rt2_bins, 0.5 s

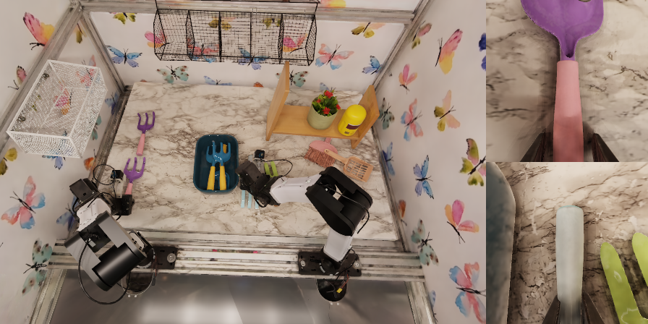R 304 -41 15, 64 15 -75, 1 -98 -19, 19. L 180 408 17, 46 0 -89, 1 -100 1, 43. Camera -126 -6 914, 48 0 -88, 3 -100 2

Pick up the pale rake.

0 127 126 187 126 128 126 221 128 128 128 128 128 128 136
